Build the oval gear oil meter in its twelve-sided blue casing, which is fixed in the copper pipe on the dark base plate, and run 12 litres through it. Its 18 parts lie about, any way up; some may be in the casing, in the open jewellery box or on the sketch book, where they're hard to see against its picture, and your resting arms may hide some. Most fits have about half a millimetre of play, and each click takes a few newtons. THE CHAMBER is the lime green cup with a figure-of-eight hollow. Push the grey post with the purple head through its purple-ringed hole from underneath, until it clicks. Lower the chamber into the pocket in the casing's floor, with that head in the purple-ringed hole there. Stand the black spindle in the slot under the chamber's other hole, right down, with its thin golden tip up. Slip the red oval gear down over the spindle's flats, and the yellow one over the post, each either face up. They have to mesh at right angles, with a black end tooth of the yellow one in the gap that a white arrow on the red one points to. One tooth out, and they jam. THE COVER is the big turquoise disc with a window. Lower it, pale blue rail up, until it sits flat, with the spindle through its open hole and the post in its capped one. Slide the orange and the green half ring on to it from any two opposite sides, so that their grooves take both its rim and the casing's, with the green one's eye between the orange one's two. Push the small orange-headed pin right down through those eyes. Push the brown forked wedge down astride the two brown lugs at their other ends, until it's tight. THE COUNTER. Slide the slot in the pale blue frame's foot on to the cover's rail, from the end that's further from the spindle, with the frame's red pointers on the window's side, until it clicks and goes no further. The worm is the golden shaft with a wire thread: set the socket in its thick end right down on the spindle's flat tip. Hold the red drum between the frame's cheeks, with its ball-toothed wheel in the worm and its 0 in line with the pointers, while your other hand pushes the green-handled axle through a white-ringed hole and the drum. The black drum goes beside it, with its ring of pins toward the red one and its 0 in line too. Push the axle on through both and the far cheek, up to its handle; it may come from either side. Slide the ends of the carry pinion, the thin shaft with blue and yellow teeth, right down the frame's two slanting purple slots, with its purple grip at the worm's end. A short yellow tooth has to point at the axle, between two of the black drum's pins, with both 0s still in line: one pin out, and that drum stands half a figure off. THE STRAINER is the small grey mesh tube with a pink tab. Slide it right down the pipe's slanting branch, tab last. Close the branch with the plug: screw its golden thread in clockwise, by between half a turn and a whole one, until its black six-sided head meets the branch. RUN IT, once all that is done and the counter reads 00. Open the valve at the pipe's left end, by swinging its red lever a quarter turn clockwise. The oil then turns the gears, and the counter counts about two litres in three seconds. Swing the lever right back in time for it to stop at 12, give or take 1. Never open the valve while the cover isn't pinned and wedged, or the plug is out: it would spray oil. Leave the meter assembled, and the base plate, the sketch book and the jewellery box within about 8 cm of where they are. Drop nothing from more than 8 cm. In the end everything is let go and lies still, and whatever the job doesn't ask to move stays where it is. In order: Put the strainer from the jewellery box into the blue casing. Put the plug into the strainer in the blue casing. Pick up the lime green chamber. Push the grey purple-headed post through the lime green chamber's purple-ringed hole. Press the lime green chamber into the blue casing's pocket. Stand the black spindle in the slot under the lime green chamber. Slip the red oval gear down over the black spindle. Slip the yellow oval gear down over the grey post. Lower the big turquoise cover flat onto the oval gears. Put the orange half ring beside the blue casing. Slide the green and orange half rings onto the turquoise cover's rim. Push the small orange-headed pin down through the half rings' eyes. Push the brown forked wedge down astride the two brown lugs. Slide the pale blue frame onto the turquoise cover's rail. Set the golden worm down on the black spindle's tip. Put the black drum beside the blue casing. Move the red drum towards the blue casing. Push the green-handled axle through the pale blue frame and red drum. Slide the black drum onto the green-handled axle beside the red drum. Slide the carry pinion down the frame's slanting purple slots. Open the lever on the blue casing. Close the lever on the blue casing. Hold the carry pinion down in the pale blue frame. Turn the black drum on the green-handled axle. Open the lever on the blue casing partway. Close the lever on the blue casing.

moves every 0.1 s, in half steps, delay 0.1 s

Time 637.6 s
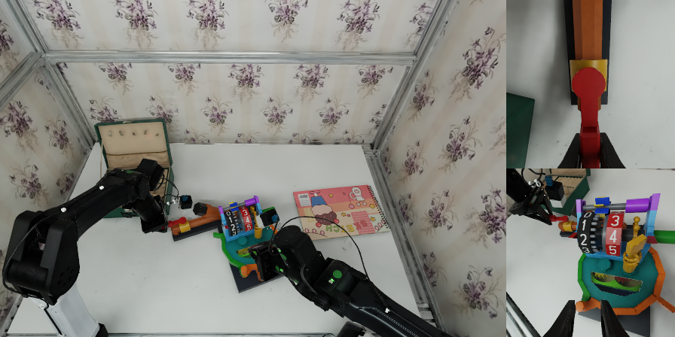C550 R501675332445561557582526551024 L434702362516599505533500406016

L498496501
L498496501
L498496501
hold
